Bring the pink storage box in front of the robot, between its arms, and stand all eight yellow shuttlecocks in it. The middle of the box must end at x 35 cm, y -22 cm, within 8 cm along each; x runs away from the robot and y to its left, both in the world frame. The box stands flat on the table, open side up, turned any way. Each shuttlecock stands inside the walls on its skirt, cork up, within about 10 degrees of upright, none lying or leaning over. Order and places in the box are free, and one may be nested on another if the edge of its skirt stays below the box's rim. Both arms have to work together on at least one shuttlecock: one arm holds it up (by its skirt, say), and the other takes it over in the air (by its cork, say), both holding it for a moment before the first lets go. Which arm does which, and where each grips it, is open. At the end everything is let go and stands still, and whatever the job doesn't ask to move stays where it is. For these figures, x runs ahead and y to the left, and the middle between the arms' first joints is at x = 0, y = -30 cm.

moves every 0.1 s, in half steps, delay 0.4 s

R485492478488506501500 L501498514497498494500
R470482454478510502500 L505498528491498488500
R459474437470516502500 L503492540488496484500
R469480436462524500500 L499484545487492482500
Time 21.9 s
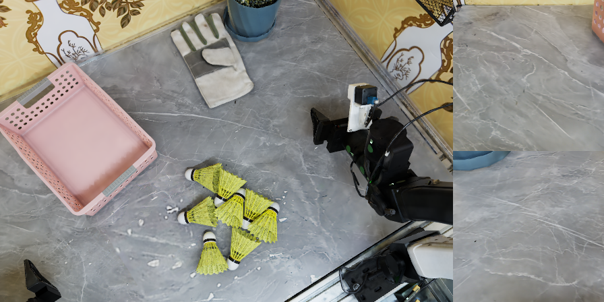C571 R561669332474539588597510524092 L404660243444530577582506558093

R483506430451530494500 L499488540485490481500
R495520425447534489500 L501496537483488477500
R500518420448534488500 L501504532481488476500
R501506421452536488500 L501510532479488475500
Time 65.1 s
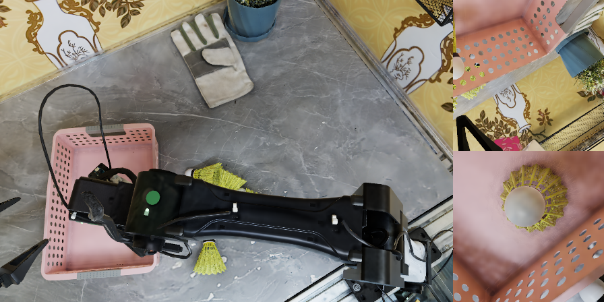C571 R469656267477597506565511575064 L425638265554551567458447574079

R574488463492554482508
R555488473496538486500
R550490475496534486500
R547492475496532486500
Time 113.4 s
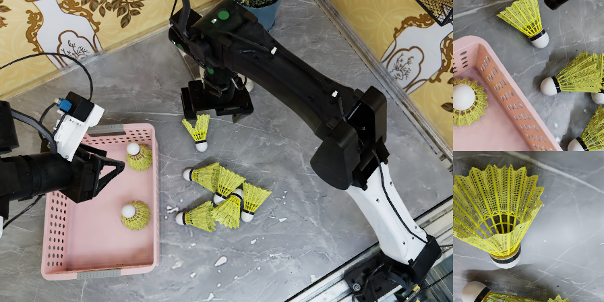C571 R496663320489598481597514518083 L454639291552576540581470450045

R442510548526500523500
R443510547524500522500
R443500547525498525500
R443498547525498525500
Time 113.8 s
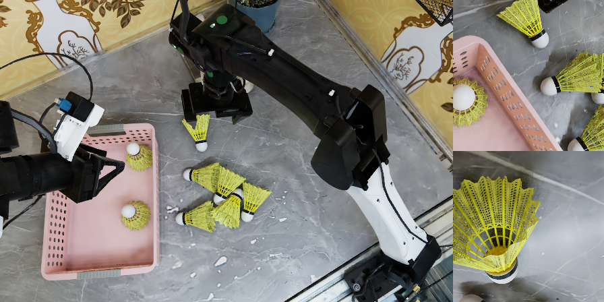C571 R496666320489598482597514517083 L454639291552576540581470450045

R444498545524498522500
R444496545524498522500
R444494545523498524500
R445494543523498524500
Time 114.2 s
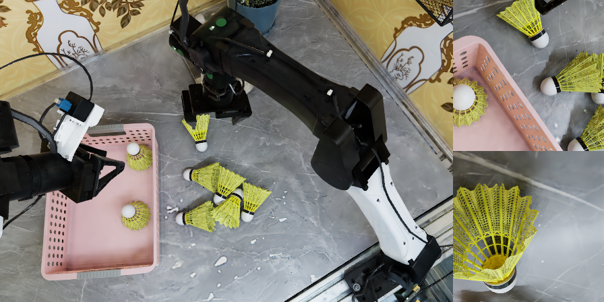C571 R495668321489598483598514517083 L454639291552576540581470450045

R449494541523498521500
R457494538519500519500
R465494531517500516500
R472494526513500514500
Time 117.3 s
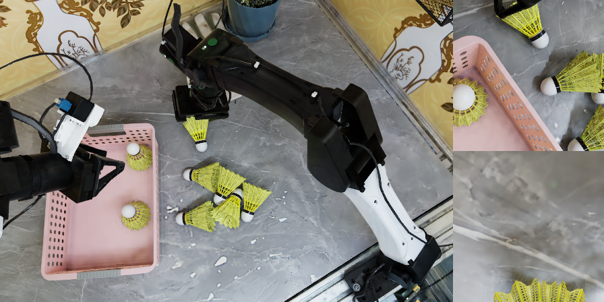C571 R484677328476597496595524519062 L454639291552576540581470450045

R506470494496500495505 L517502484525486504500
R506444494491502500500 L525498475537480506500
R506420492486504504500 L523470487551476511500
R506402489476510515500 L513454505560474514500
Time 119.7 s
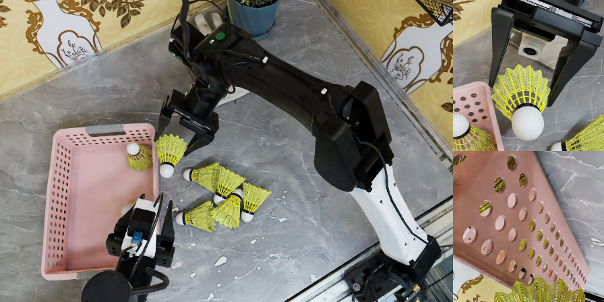C571 R474660305444563446583545467062 L473645275515526595597515480045

R495428493501500519500 L483482498512488499500
R494430494502500517500 L484484496512490499500
R497432494502498517500 L484488496509492500500
R497432494503498515500 L484490496509492500500
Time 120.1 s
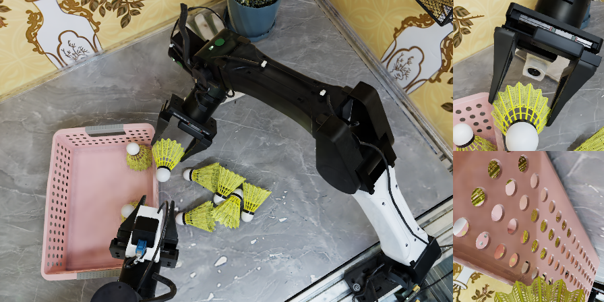C571 R473659302442559443581545463062 L474643275513520597597516484045

R497438496503498515500 L486492497506494501500
R499452497503500511500 L492490498504496500500
R500472500503500506500 L496492498
R500492500 L498494499
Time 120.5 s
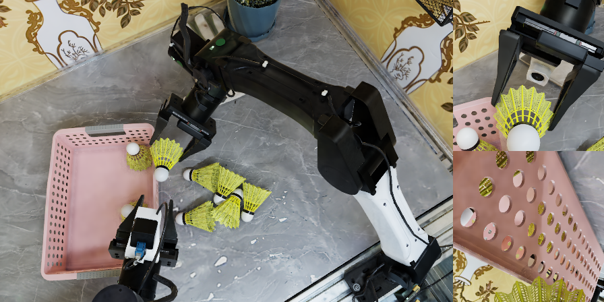C571 R472656302440556443580547462062 L473642274510517598598516487045

R501506503 L498496499
R501508503 L501496498
R501508503 L501496498
R501508503
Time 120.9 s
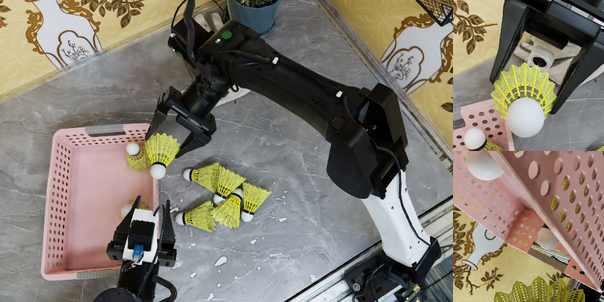C571 R472649301437554444577552464062 L472641274508516598598517489045

R499508502
R501508503
R501508503
R499508502
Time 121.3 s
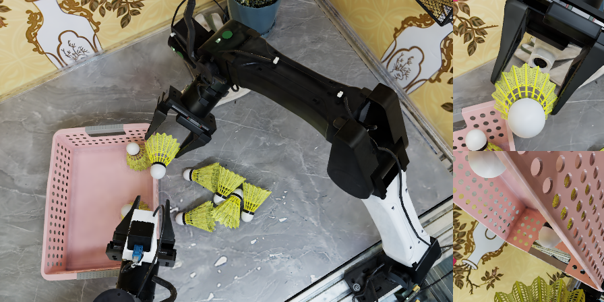C571 R472649301437554444577552464062 L472641274508515599598517489046

R501508503 L500504500
R501508503
R502508501
R502508501
R502508501
R502506501
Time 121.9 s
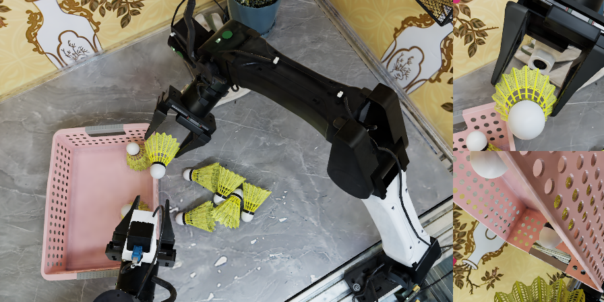C571 R472650302437554444577552464062 L472641274508515598598517489046

R502506501
R500504500
R500504500
R500504500
R500504500 L501506528503498499500
L502514556
L503512574
L506492578508498498500
L509470564515500497500
L510468553515502497500
L508478540511502497500
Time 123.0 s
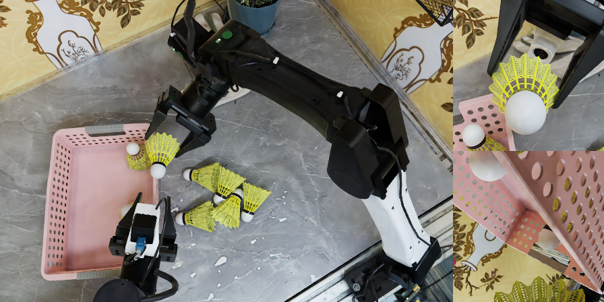C571 R472650302437555445577552464062 L471647279507521598598517490046

L507482533508502498500
L506484523508502498495
L506484519508502498495
L504484514508500498490
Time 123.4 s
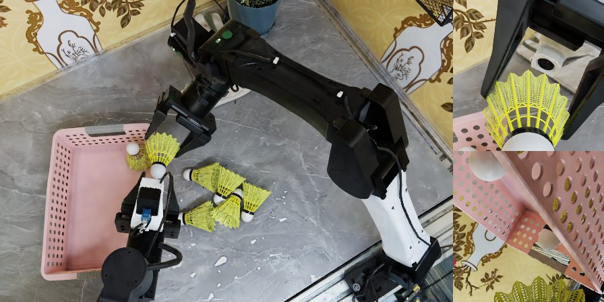C571 R472650302437555445577552464062 L472646287506518598598517491046

L504484514505500498490
L504484514505500498490
L505486512505502498490
L504490509505500498490
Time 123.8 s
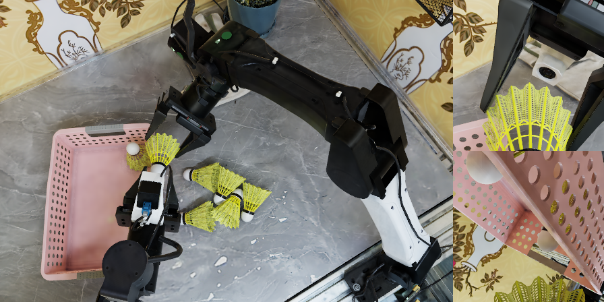C571 R472650302437555444577552464062 L472646289507517598598517491040

L503498506503500499490
L503496504503500499490
L503496504503500499495
R499496497 L502494501501500498495
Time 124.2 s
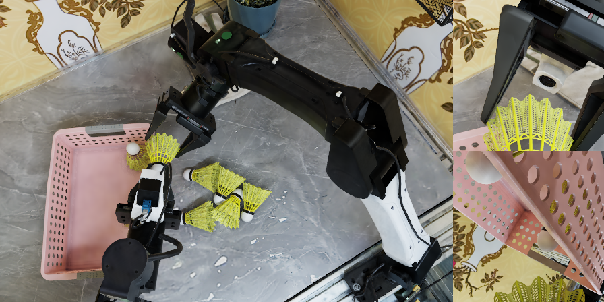C571 R472650302437555444577552464062 L473644290507515599598517490026

R500496496497498501520 L502494501501500498495
R500496496497498501520 L502494501501500498505
R497496496499498502512 L502496501
R496496498
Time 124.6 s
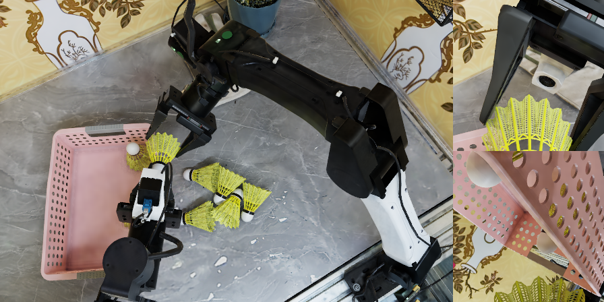C571 R472650302437555445578552464062 L473645290507515599598517490024

R496496498 L499504497
R498496499 L499504497
R511492517504498505500 L499494481
R527486535507496504500 L496486466
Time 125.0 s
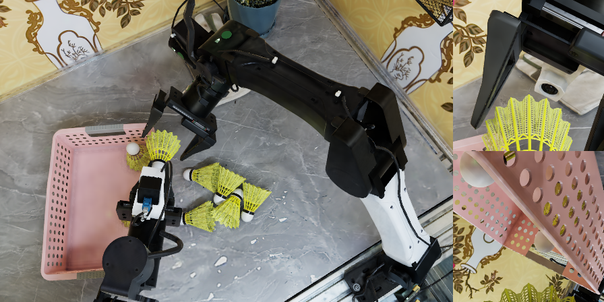C571 R472651302438555444578550463081 L473644291507514599598517490024

R534490534520488506500 L484478462487498500500
R539498528528484506500 L475474466476496498500
R543510512537478504500 L467482485465494497500
R538512505542474502500 L461494502458492498500
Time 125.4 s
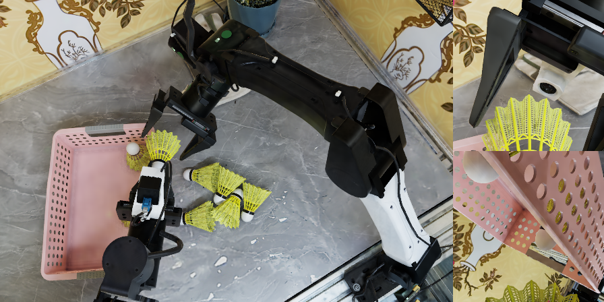C571 R472649302438555444578553466081 L473643290507513599598516491024

R539510503546470502500 L457510509454492498500
R541504499548470503500 L460520506449494498500
R540498497550468504500 L462520502449496498500
R540492494552466505500 L462514502450496496500
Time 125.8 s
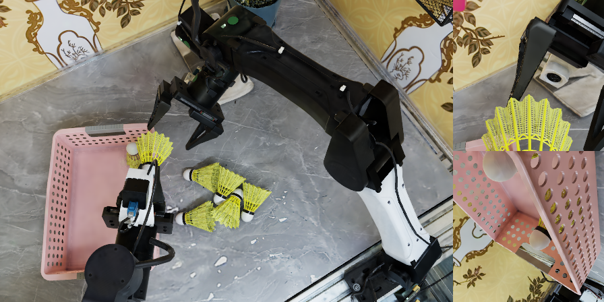C571 R476649306440559446577561480081 L469633288504519598599514493024

R538486493553464508500 L462518502448496495500
R537488490551462507500 L462530502446496494500
R536490492552462505500 L463540501444496495500
R534492496550462504500 L462542498444496495500
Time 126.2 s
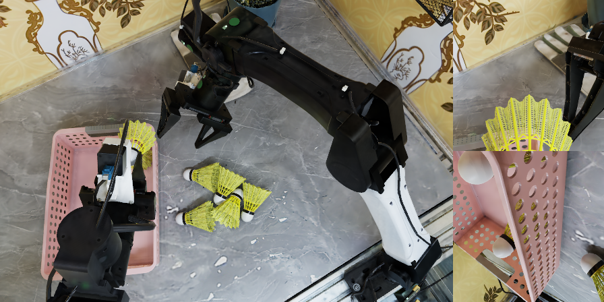C571 R480652306446566449577564501081 L463629292501534594599512495024

R536494497550460504500 L461546497446496494500
R535492498550460504500 L459550496448496495500
R535492498548458503500 L460560494449494493500
R534490500548458503500 L463562494449494493500
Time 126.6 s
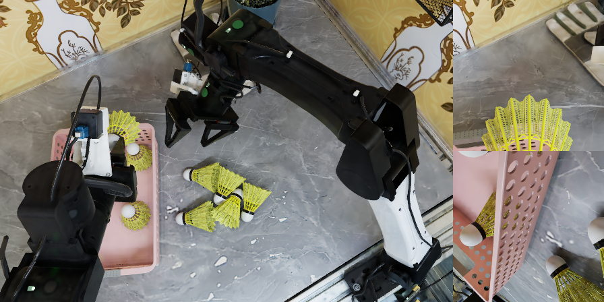C571 R484652303452574453572564528081 L457626296499550586600508497024

R534492500546456502500 L466564491449496493500
R535492498546456502500 L466560491449496493500
R534492500545456501500 L464558490449494493500
R536490501545456501500 L465556488449494493500
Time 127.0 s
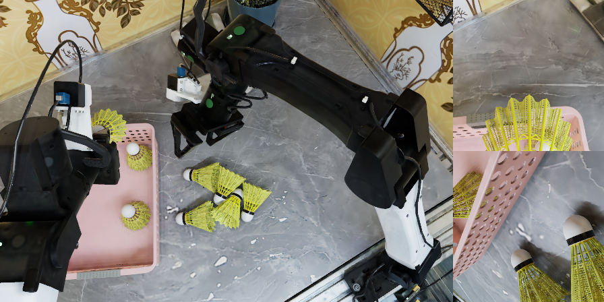C571 R487654302459582459562558553081 L450629300497566575600506499024

R527488505536468501500 L477550479460496494500
R526488507531470501500 L480548473461498493500
R523490508530472500500 L481546472463498494500
R525490504528472499500 L479538484467498494500
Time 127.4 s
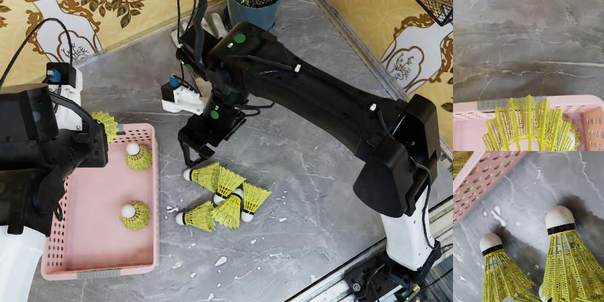C571 R491655300467588465548548574081 L444633304496578562600504502024

R521488502523480499500 L485538478471498496500
R519484503522482501500 L489538474471500496500
R520484504521484500500 L488534475472500497500
R520484504521484500500 L485532481473498495500
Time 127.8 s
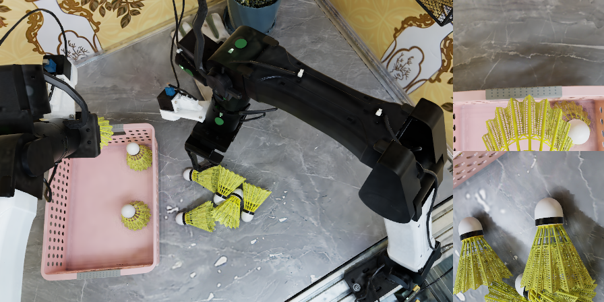C571 R493656299472591470533538586081 L440637306496586551600502504024

R520486504521482500500 L484536480473498495500
R520486501521482500500 L485538478471498496500
R519486503519486499500 L489536474473500495500
R516484504516492500500 L495532472475500496500
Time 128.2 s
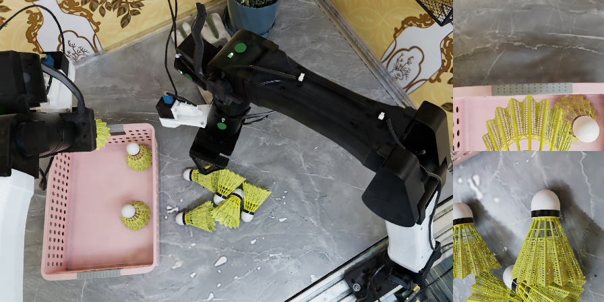C571 R495656299475593473526533591081 L439638306496589545600502505024

R513484505513496500500 L497530464478500495500
R513484505511500501500 L497524471482500495500
R511484506511500501500 L498524474484500496500
R511482506511500501500 L497522476486502497500
